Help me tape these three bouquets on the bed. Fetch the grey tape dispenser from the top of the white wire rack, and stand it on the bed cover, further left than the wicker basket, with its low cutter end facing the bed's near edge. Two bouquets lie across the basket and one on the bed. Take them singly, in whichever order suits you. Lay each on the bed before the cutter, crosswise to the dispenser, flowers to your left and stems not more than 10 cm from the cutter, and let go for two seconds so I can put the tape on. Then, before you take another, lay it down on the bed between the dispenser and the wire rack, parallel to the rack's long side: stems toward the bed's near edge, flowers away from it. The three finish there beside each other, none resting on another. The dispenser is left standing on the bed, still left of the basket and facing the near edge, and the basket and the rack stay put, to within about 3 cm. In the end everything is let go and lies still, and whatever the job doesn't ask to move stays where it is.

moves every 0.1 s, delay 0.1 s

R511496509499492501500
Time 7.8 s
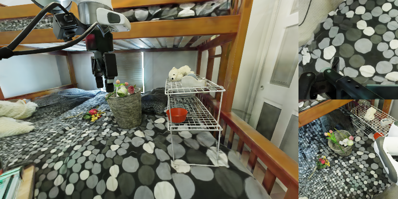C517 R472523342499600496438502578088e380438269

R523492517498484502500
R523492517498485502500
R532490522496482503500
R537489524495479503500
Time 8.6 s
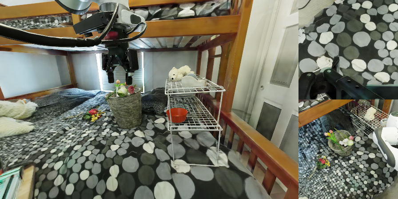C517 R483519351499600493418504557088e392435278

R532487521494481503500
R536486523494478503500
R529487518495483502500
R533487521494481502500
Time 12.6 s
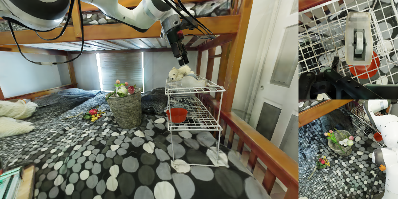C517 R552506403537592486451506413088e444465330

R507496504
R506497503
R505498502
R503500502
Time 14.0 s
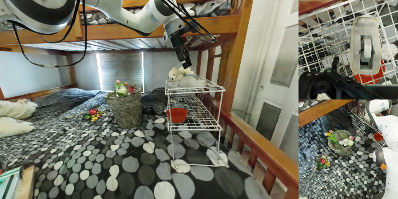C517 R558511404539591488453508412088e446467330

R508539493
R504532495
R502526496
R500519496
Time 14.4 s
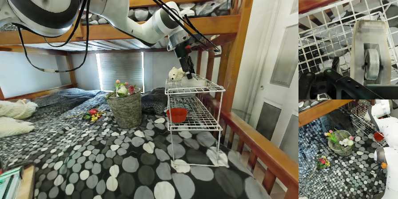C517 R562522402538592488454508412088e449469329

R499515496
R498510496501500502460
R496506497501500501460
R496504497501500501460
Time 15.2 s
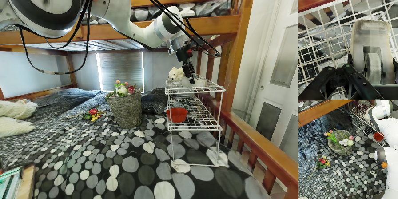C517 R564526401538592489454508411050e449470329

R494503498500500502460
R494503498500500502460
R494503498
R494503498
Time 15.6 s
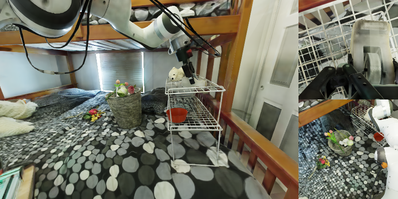C517 R564526401538592489455508411050e449469329

R495503498
R496503498
R494493497
R492483496
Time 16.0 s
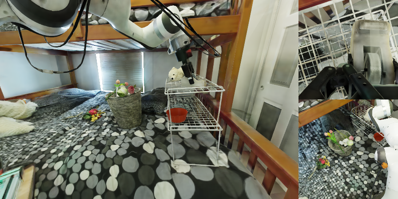C517 R563526401537592489455508411050e449468328

R488468495
R485453493
R490454494
R494462496
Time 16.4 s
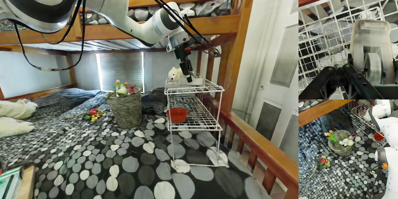C517 R559522400535593489454507411050e448467327

R499475497
R502485498
R503489499
R503488499
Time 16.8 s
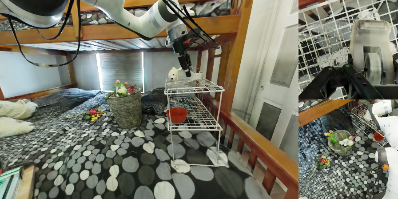C517 R558517400535593489454507411050e446464326

R504488499
R504488499
R504491499
R504495499
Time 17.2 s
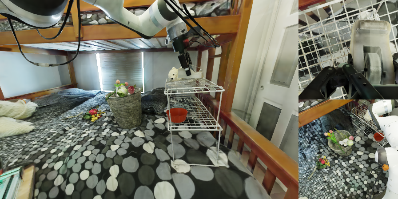C517 R558515400535593490454507411050e446464326

R503498499
R503501500
R502502500
R502502501
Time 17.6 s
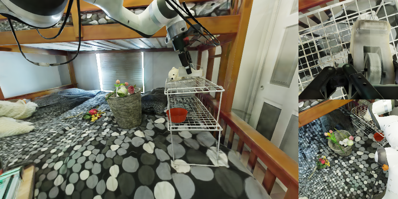C517 R558513399536592489454507411050e446464326

R502503501
R502503501
R502502501
R502501501
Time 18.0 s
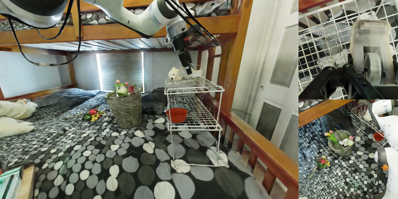C517 R558514399536592488454507411050e446464327

R501500501
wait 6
R485500500501503500490
R470500498501505500490
R456499497501508501490
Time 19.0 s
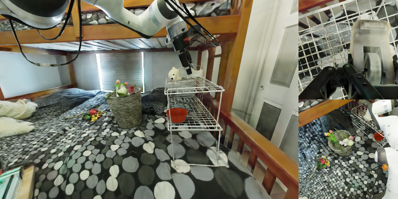C517 R558514400536592488454507412050e446464327

R459498495500507500490
R454496491500508500490
R450497487500509501490
R444498485500510501490
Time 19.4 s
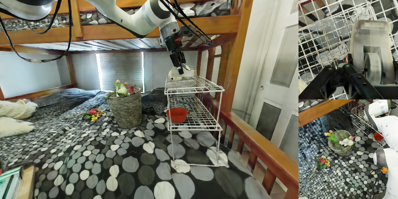C517 R548514401535593486448507415050e441459326

R454499485500508501490
R451499484500508501490
R448499483500509501490
R443500483500510501490
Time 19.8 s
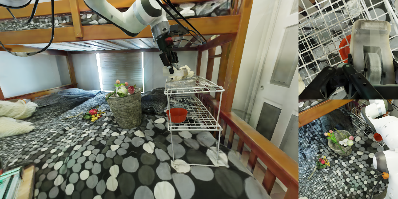C517 R537513401533593484442507419050e434453323

R452499484500508501490
R449499484499508501490
R446500483499508501490
R441501484499510501490
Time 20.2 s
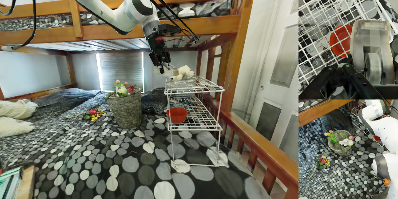C517 R526513400531593483436507423050e428448319

R451501485500508501490
R450502485500508501490
R448503485500508501490
R442505485500510502490
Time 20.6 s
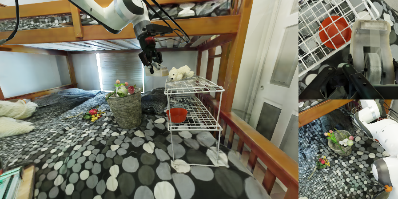C517 R514513399529594481431507428050e423445316

R451504487500508501490
R449505488500508502490
R447506488500509502490
R442508488500510502490
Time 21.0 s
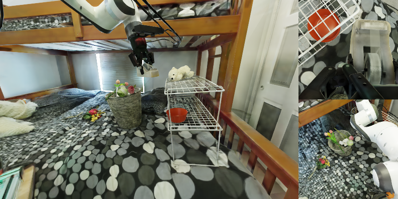C517 R503513399528594478426506433050e419442313

R451507488500508502490
R449508489501508502490
R447510489501509502490
R442512489501510502490
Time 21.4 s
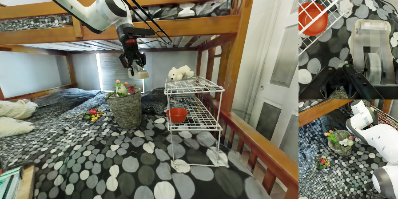C517 R492515399526594477422506438050e415440311

R452509489500508502490
R451510489500508502490
R449511489500509502490
R444514490501510502490
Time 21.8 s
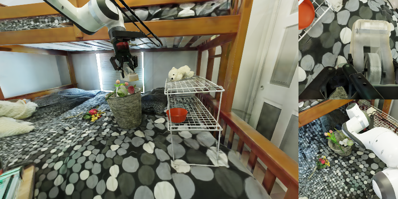C517 R480518400523594476418506443050e412439309

R454511490500508502490
R453512490500508502490
R452514490500509502490
R447516491500510502490
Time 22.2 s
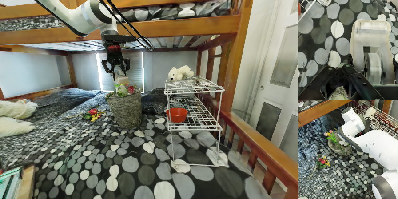C517 R469521401521595475414505449050e409439308

R456513490500508501490
R454514490500509501490
R453515491500509501490
R448517492501510502490
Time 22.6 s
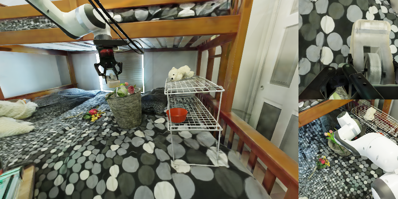C517 R458525403518595474411504455050e408438308

R458514491500508501490
R457515492501508501490
R456516493501509501490
R451518494501510501490
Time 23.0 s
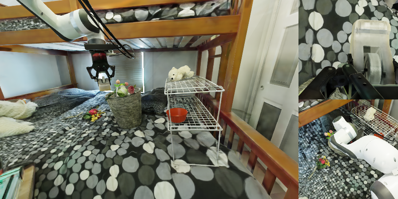C517 R447529404515595472408503460050e406438309

R460515494501508501490
R459517495502508501490
R457518496502509501490
R453521497502510501490
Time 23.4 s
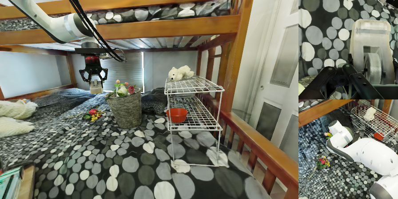C517 R436533405513595472406503467050e405438309

R461518496501508501490
R460519497501508501490
R458521498501509501490
R454524499501510501490
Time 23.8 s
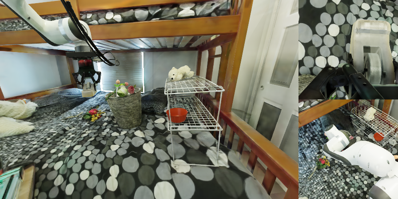C517 R425537406511595472404503473050e403438310

R462520498501508501490
R461522499500508501490
R460523500501509501490
R455526501501510501490
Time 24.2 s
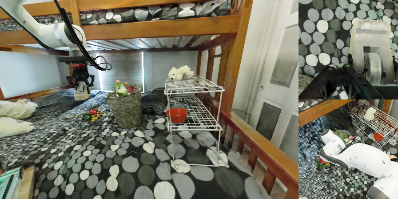C517 R415541408509596473402503479050e403439312

R464522499500508501490
R463524499500508501490
R463526501500509501490
R458529504501510502490
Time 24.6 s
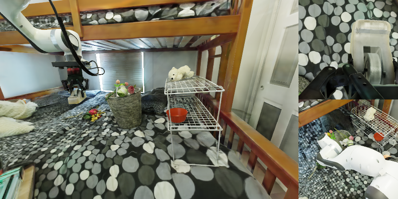C517 R405547410507596473401503485050e402440315

R466524501500508502490
R466526503500508501490
R466527505500509501490
R462531509500510501490
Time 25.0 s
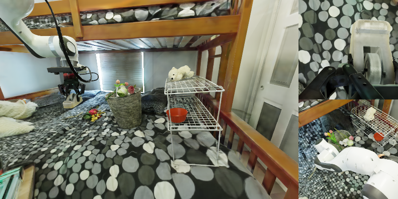C517 R396554413505596473400502491050e402442320

R469525506500508501490
R470528509500508501490
R472530511500508501490
R470534514500509501490
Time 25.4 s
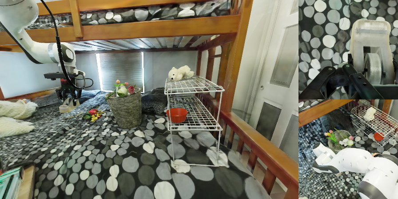C517 R388561416502597474400501497050e402445325

R476527510499507501490
R478531513499506500490
R481533516500506500490
R480538519500507500490
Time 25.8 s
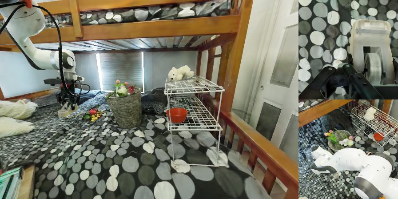C517 R381570421499597474400500503050e403450332

R484531514500506500490
R484533515499506499490
R485534517500506499490
R484538520500506499490
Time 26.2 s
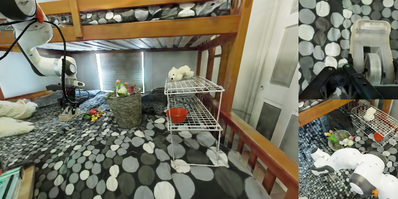C517 R377579426497597475400499507050e403456340

R486530515500505499490
R487533514500505499490
R487536515500505499490
R487538515500505499490
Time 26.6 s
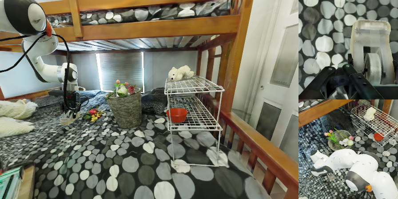C517 R373589431496597475401499511050e403463347

R488532512500505499490
R491531507500504499490
R494527504500503499490
R496523501
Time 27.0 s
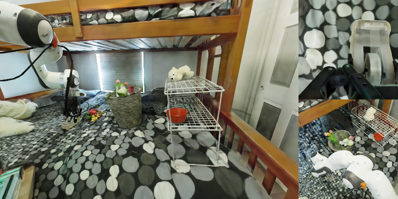C517 R371599435496597475401499514050e402470353

R496520499
R496517498
R496513498
R496511498
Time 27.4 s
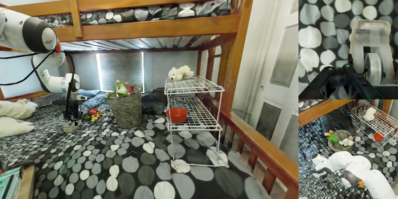C517 R371605436495597475401499514050e402474355

R496510498
R497510497
R497510497
R497508496
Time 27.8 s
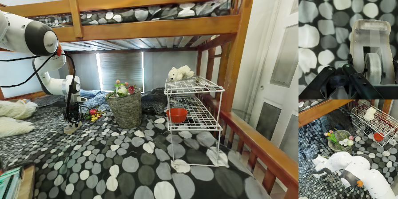C517 R371608436495597475401499514050e402476356

R497505496
R496502496
R496500496
R497500496
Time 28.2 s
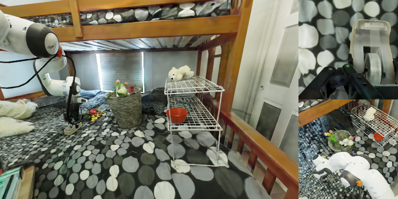C517 R371609437495597475401499515050e401477357

R497500496
R499500496
R500500496
R501499497
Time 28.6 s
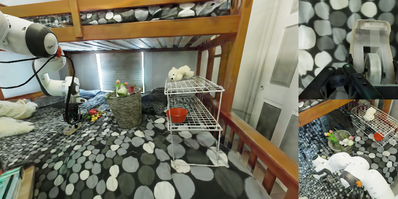C517 R369609436496597475401500516050e401478357

R502499497
R501499497
R501498497
R501497498
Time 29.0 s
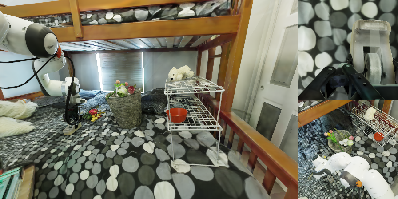C517 R370610436496597475401500516050e401477357

R501497499
R501496499
R501497499
R501498499
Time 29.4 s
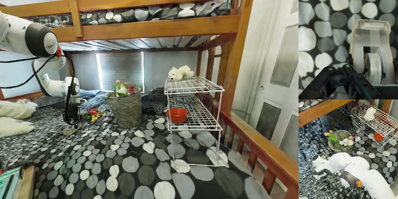C517 R370610436496597475401500516050e401477357

hold
hold
R500503500
R500507500
R500507500
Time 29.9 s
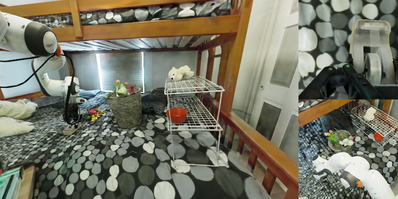C517 R370609435496597475401500516050e401477356

R499510501
R499512502
R498512503
R498514503
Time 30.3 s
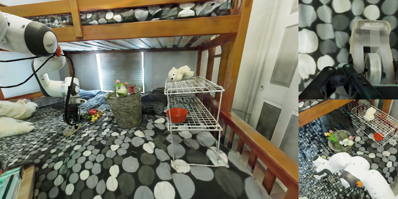C517 R370610435496597475401500516050e401477356

R497516504
R497516504
R497517505
R497517505
